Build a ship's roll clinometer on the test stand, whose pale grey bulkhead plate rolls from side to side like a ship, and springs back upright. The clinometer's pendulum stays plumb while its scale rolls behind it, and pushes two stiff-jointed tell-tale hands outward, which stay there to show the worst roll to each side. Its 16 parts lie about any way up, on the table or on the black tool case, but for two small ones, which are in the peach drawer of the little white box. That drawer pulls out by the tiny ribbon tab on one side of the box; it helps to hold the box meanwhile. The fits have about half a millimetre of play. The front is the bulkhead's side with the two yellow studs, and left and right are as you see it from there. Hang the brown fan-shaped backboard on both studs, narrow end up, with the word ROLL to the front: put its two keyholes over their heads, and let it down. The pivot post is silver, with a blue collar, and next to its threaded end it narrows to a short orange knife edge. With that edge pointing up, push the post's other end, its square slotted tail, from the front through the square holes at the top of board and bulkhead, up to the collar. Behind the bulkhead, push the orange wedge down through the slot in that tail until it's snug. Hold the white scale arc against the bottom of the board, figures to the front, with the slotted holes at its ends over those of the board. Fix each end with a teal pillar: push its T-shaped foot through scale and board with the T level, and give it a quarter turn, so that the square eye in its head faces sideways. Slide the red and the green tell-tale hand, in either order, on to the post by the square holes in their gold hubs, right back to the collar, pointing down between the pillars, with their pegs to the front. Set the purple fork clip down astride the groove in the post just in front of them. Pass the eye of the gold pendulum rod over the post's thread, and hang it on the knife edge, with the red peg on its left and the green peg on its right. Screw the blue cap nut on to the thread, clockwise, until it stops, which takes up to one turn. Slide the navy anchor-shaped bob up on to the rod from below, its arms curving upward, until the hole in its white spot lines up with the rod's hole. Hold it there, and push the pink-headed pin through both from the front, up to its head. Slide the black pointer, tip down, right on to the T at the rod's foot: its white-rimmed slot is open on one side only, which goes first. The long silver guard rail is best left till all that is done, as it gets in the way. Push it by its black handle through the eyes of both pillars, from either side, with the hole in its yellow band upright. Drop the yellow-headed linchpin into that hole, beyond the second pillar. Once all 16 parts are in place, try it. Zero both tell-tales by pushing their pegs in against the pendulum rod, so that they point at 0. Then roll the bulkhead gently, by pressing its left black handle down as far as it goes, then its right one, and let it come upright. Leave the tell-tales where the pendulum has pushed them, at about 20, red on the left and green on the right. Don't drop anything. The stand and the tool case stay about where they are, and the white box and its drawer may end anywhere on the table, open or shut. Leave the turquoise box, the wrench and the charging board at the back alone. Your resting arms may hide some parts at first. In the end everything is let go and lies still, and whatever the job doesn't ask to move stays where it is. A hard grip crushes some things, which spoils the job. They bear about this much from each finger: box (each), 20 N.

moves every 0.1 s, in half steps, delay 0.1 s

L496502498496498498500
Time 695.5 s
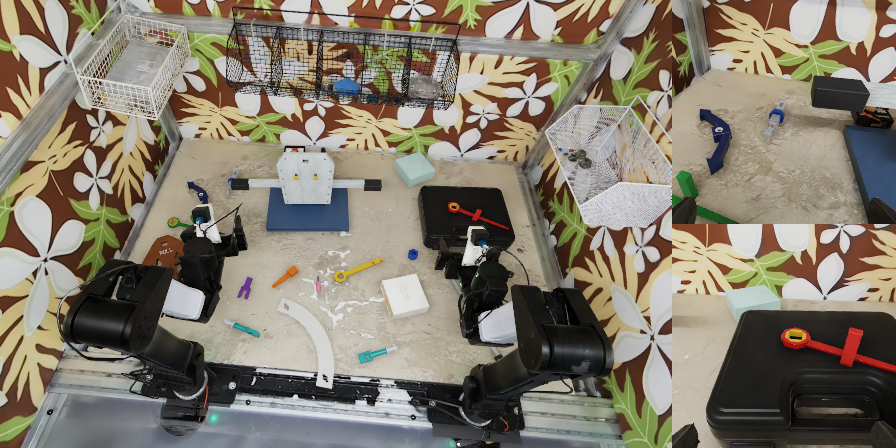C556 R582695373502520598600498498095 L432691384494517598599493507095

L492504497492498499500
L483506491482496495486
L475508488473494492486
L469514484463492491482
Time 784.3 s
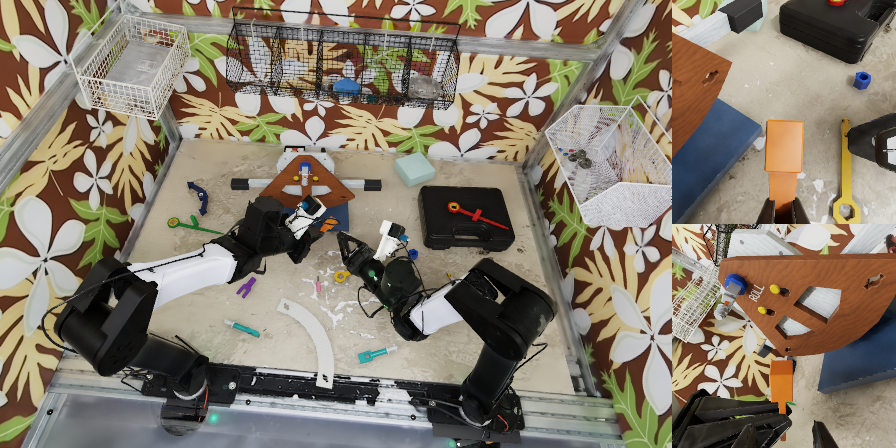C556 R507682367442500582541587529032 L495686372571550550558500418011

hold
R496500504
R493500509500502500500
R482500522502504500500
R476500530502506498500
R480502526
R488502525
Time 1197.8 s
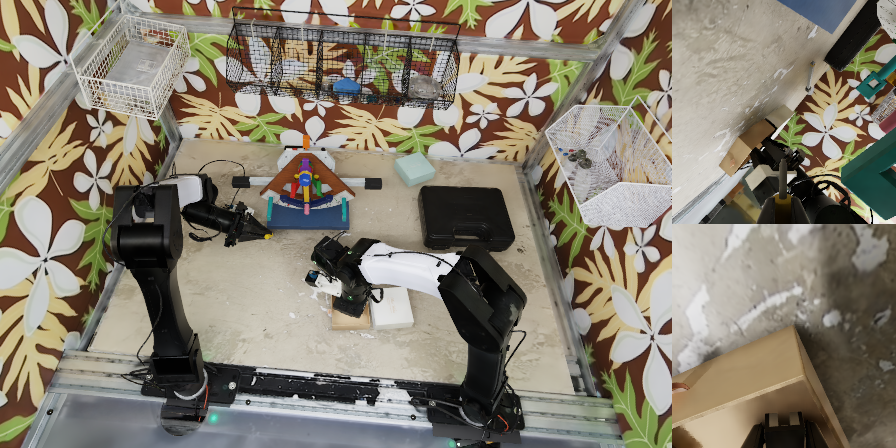C556 R516718339504600507537492593025 L463698376592538491537424553011

hold
hold
hold
hold
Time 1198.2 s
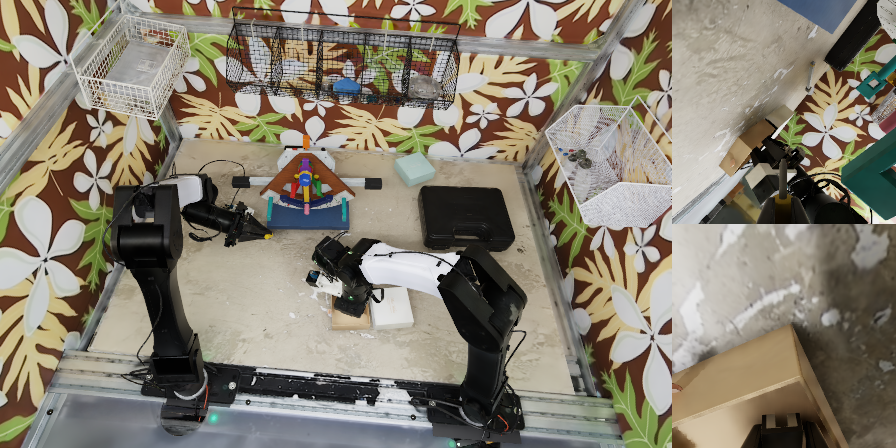C556 R516718339503600508537492593025 L463698376592538491537424553011

R500500498500500500495
R500500498500500500495
R500500498500500500494
R500500500500500500494
R500500500500500500495
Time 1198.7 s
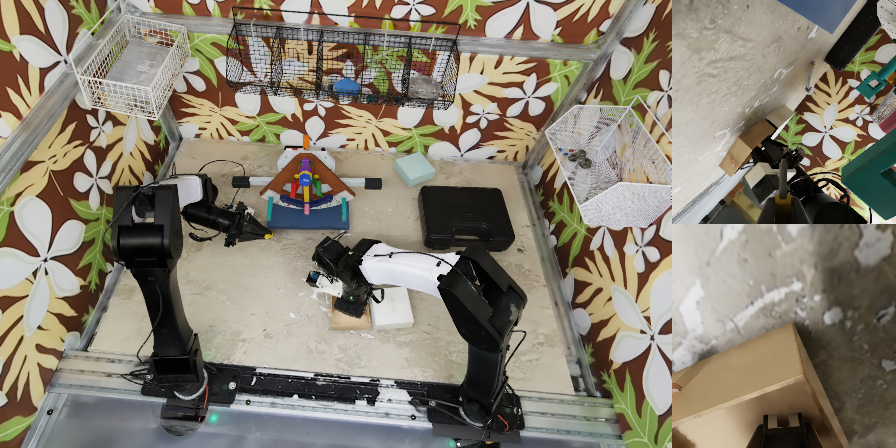C556 R516718339503600507537492593020 L463698376592538491537424553011

R500500500500500500495
R500500500500500500507
hold
hold
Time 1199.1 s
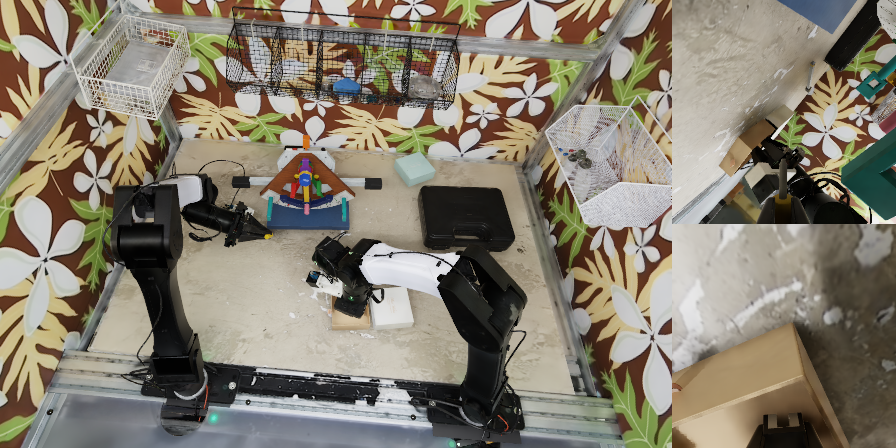C556 R516718339503600507537492593020 L463698376592538491537424553011

hold
R498492498
R496486496
R494466496
R494446496
R490424503504502504500
R485408509509504507500
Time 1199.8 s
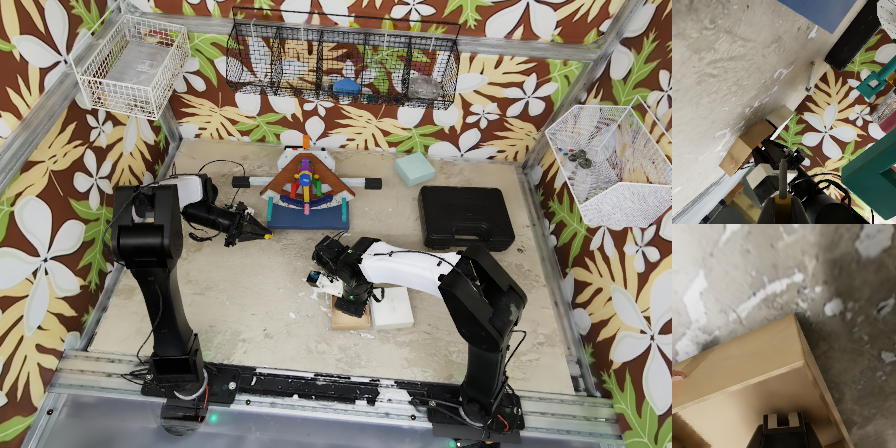C556 R516716339505600506536493593020 L463698376592538491537424553011

R474412528519510514500
R464422547528516520500
R455442566536522525500
R446452581542526529500
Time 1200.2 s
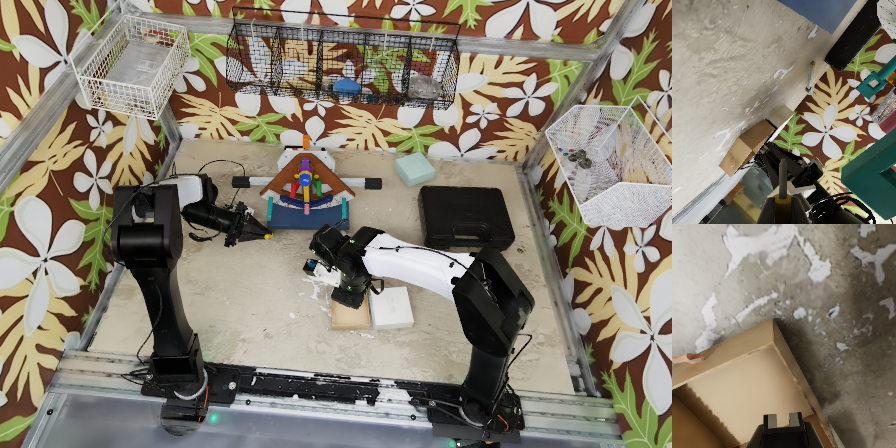C556 R513708343500599513541488591020 L463698376592538491537424553011

R433452594549528534500
R428450598553528538500
R426450600553528540500
R426454600553530540500
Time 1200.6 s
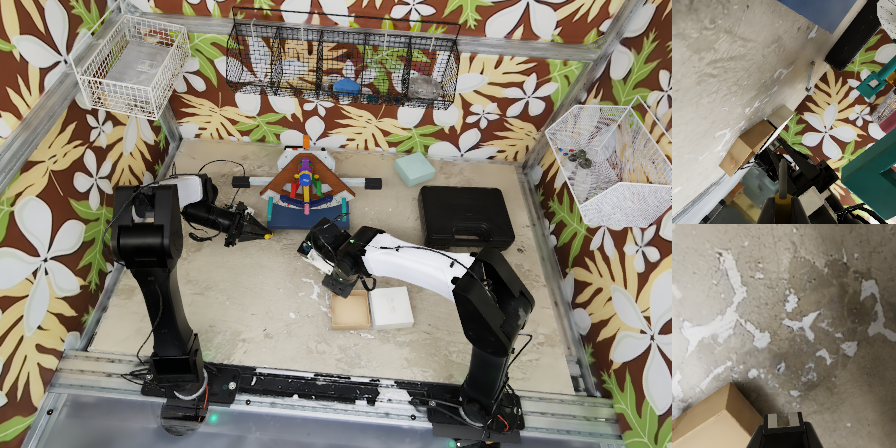C556 R505705354490594533553477582020 L463698376592538491537424553011

R428460600553530538500
R430466598551530536500
R432468598551530536500
R434462598551532538500
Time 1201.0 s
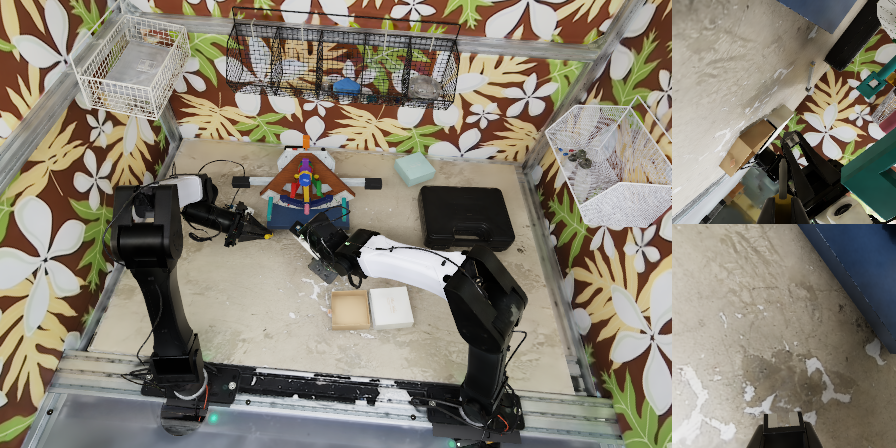C556 R496703367482583553565469569020 L463698376592538491537424553011

R441456589553532540500
R446452579554532542500
R457452560554532546500
R468454547552534546500
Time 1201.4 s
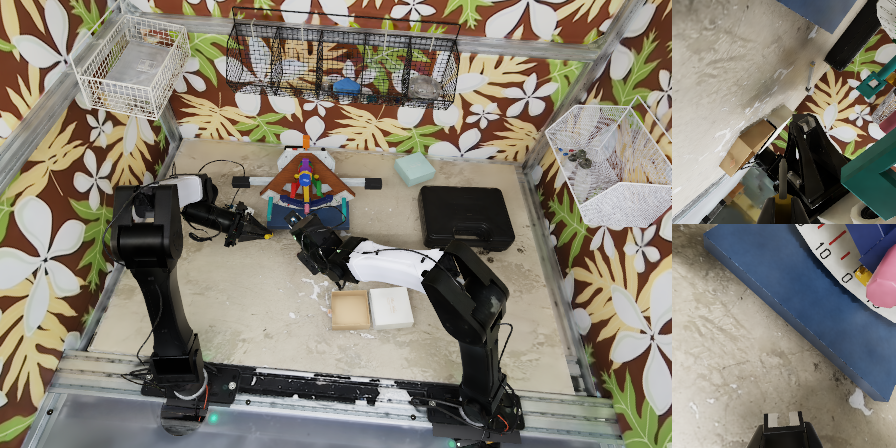C556 R490703377480567571577466554020 L463698376592538491537424553011

R475456536552534548500
R479452534552534550500
R480448532552534552500
R484444529552536552500
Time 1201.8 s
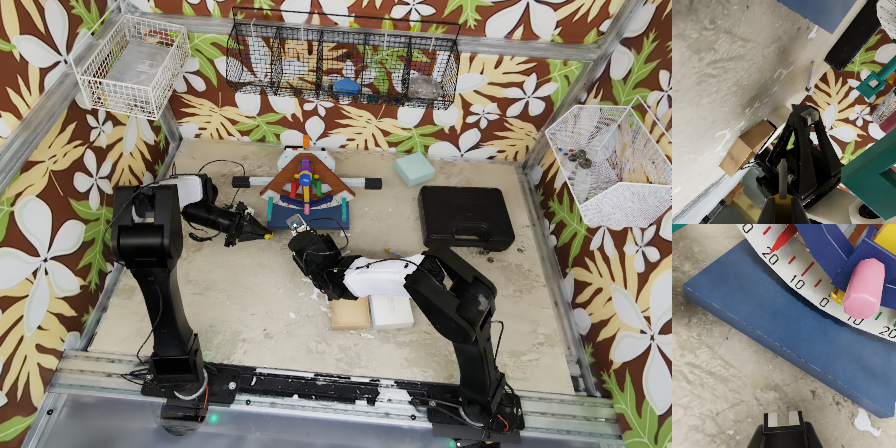C556 R488704379481550585587468538020 L463698376592538491537424553011

R486440527553536554500
R490440523553534554500
R492442521553534554500
R495444518553534554500
